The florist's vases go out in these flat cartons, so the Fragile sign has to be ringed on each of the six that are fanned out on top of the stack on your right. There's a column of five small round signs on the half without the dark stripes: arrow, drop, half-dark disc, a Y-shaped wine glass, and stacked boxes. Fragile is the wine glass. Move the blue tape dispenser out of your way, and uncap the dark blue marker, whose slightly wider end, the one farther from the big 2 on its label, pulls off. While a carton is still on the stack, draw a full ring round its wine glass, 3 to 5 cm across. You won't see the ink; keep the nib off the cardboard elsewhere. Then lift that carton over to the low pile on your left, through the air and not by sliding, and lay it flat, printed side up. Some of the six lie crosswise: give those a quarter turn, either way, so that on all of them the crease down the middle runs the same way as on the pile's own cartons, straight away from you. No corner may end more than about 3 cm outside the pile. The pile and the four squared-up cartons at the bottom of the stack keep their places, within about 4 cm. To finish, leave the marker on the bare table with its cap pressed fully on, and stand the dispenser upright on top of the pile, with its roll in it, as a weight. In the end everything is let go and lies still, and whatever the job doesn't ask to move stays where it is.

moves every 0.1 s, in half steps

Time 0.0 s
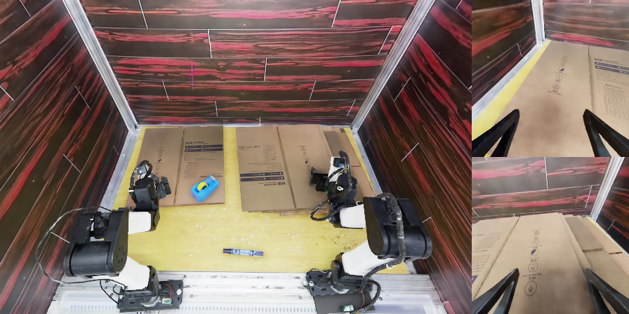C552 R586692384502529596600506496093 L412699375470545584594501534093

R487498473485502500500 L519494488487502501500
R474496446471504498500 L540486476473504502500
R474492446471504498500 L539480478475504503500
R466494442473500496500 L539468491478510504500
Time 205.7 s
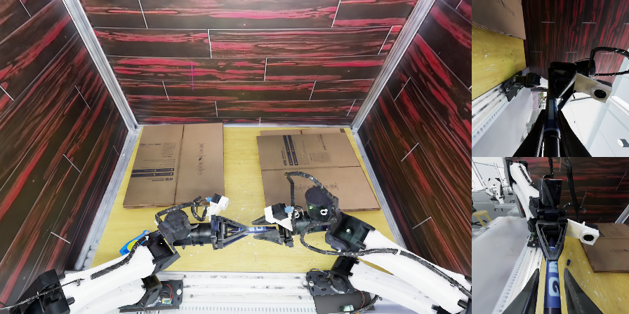C552 R510657309403525495495500600034 L506658309600502506502400501018

R502498499498498538500 L500496500
R502488499497498542500 L500496500
R500478500501498545500 L500496500
R501474502501500534500 L500496500
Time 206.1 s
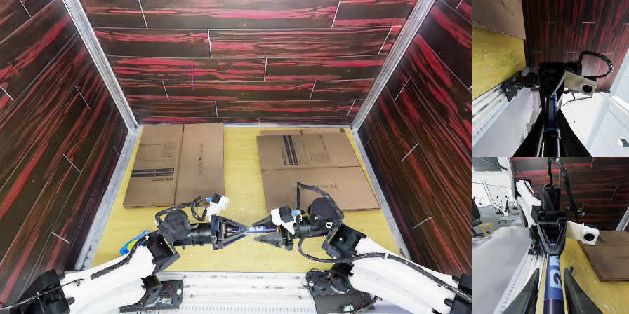C552 R510659308401508494494502600034 L506658309600502506502400501018

R501472502503500523500 L500496500
R503476503503500514500 L500496500
R503492503500502506500 L500496500
R504502505
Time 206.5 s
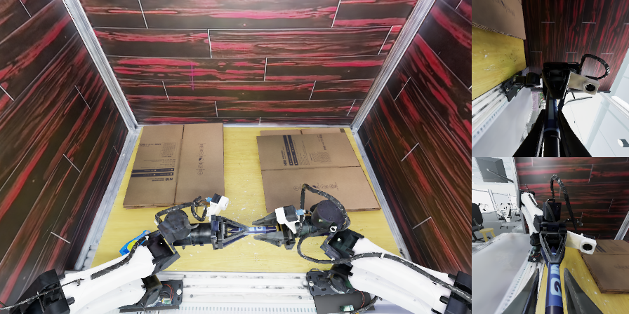C552 R510655308400500493493500600034 L506658309600502506502400501018

R502508506 L500496500
R502512506 L500496500
R501510504
R501506502
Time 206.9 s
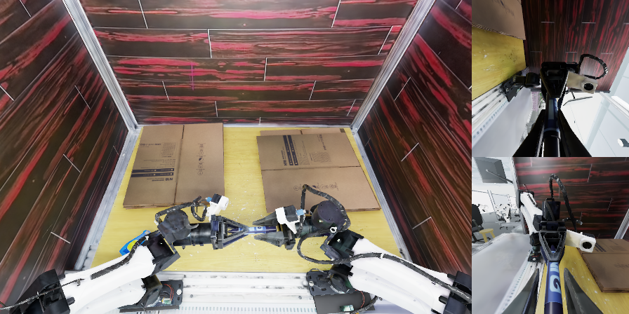C552 R510656309400500494494501600034 L506658309600501506501400501018

hold
hold
hold
R500504500500500500489
R498504501500500500489
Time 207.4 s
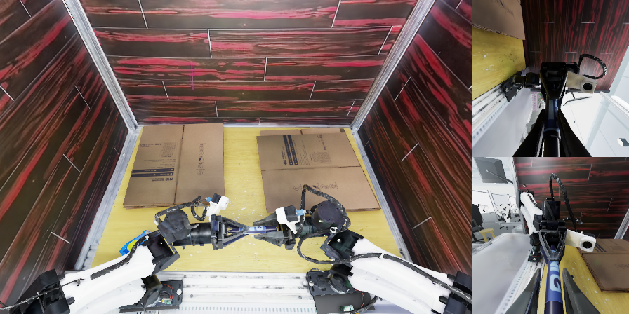C552 R510656308400500494494501600028 L506658309600501506501400501018

R500502500500500500481
R501498502500500500487
R500498500502498499481
R499498498500498500482
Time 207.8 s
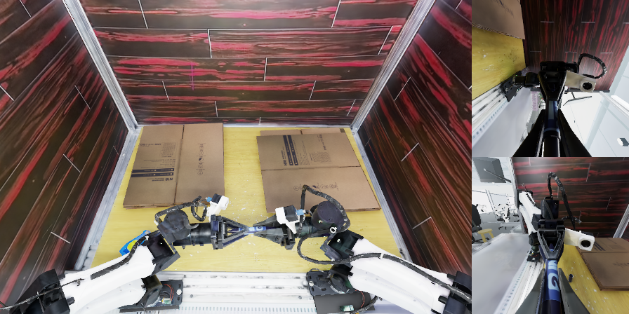C552 R510657309400501495495501600018 L506658309600501505501400500018

R499498498500498500483
R499498498500498500483
L500500500500500500514
hold
L500500500500500500515
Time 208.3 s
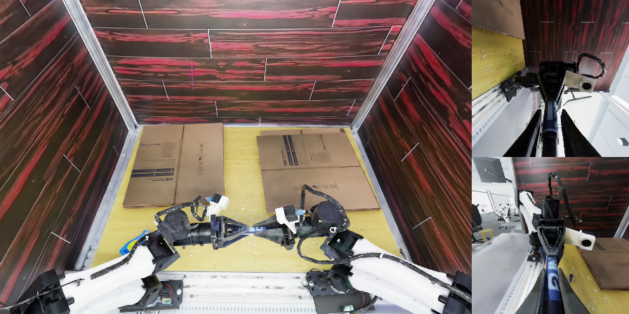C552 R510657309400501494494501600018 L507658309600501505501400500030

hold
L499506496498502501518
R501496502 L499510492497504503517
L475514486495508504509
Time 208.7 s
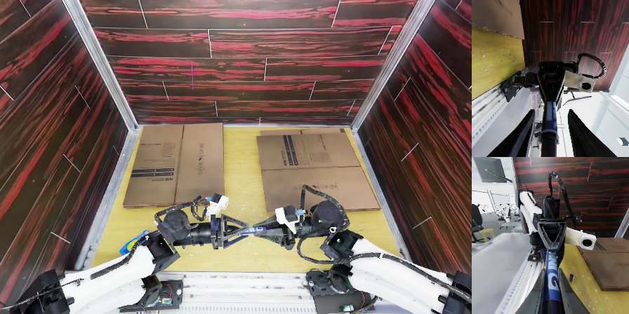C552 R510657309400501494494501600018 L506657309600501505501400500049

L454518482494510507500
L435514487497504503500
L429522494495498504500
L430534491492500507500
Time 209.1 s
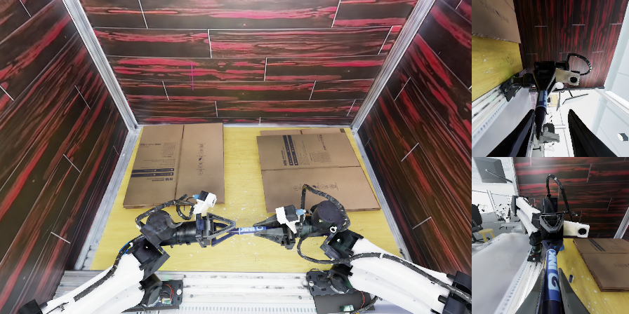C552 R510656309400500494494501600018 L496653310600496509497400495049

L432536486490504508500
L434542481487510510500
L435548477483514511500
R499514498496500495490 L460548475480516510500
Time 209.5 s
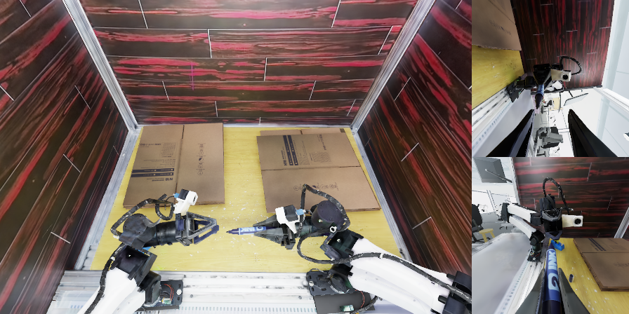C552 R510657309400501494494501600018 L484651311599495513497401489049

R501528497491500488490 L485548474478518509500
R525532507483510479490 L502544471478518509500
R549532519476520471490 L503540480481512507500
R568512531476528471490 L501536487483508505500
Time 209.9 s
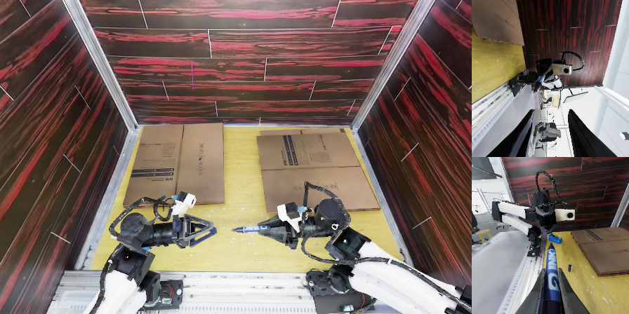C552 R515658312400508502502508600018 L483654309600498508498400494049

R575508532476530471490 L500530489487506505500
R559518519476522473490 L501526493489504504500
R559526517476522473490 L500516496493502503500
R563520518476522473490 L501510497
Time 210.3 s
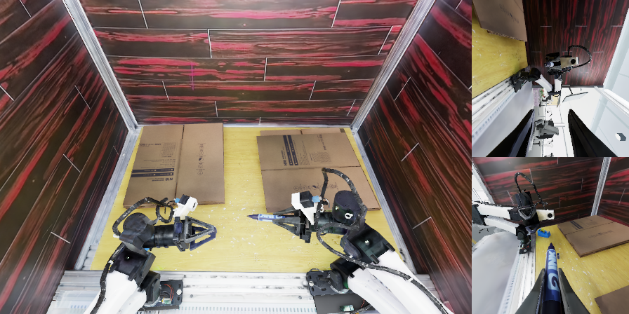C552 R526656319404519519522515596018 L483657308600500506500400499049

R571506528479528474490 L500506500
R574498529481530473490
R547512509483516479490
R545518510481516480490
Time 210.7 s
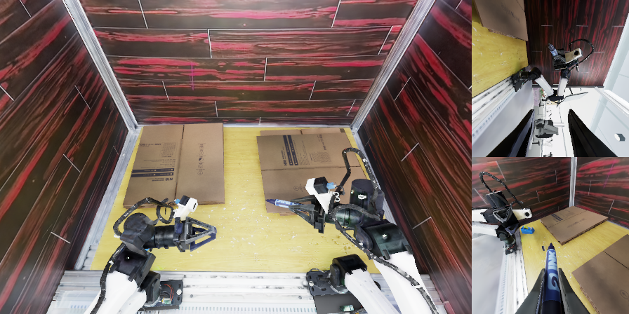C552 R537653326412532536543517589018 L483657308600500506500400500049

R551516514479518480490
R545506516484518483490
R549502519484520483490
R551504520484522481490
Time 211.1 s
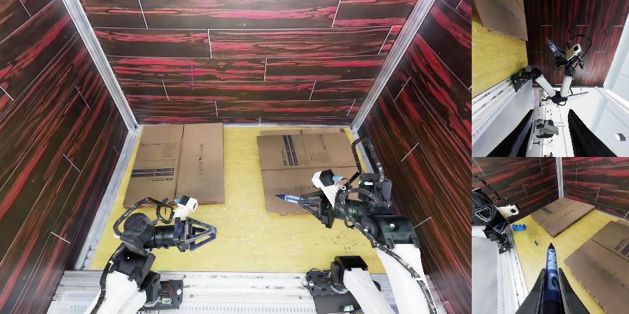C552 R545652331421542545556520581018 L483657308600500506500400499049

R548504522486520482490
R552504527486524480490
R559508528483526479490
R551504525486524482490
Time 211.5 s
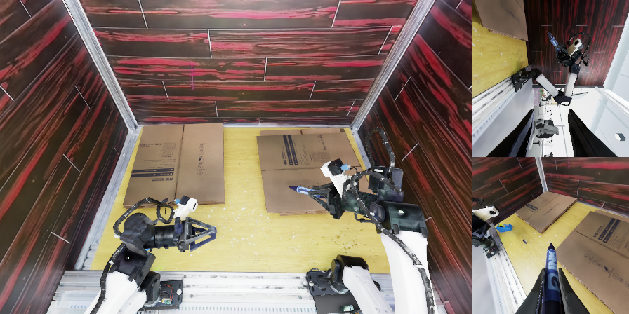C552 R554651337433551553569519569018 L483657308600500506500400499049

R557504529484526481490
R561504529483530479490
R553502526486526482490
R559502528484528481490
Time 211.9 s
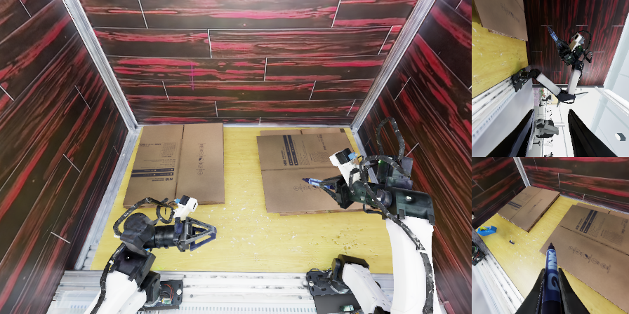C552 R563650343446561558580516557018 L483657308600500506500400499049

R566504530481532480490
R557502525484528483490
R558494531485528484490
R557490535485528484490
